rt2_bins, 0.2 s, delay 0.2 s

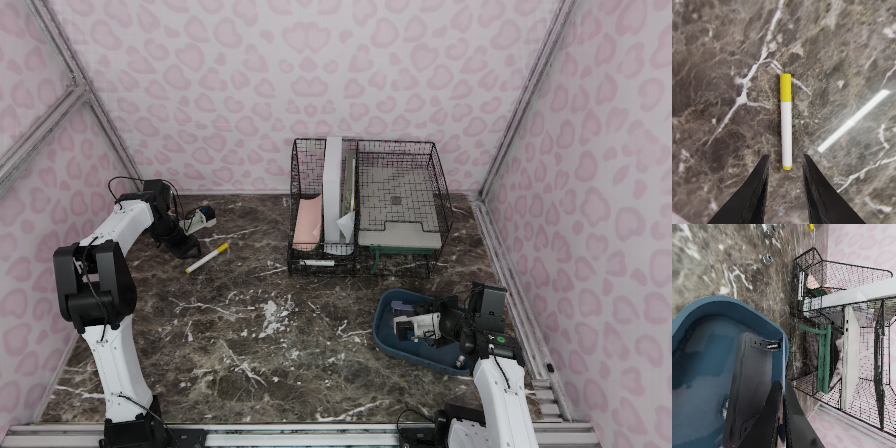R 250 -258 136, 64 47 -61, 67 5 74, 2. L 463 322 67, 20 -21 -96, -71 -70 0, 35. Camera -127 -62 879, 65 -1 -76, -1 -100 1

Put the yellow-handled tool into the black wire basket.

0 124 129 109 130 134 129 255 128 124 115 129 131 127 151
